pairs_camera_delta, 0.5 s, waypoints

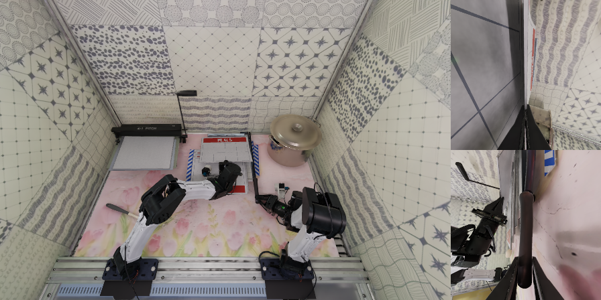R 157 231 907, -79 -27 55, 31 60 74, 22. L 4 64 982, 0 -52 86, -1 -86 -52, 3. Camera 888, 1 -64 -77

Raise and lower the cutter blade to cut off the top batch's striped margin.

R: position x=-1 y=+4 z=-1 rotation rx=-1.0 ry=-0.6 rz=-0.2 grip=+15 | L: position x=-3 y=-7 z=-27 rotation rx=+6.7 ry=-0.1 rz=+0.3 grip=-2
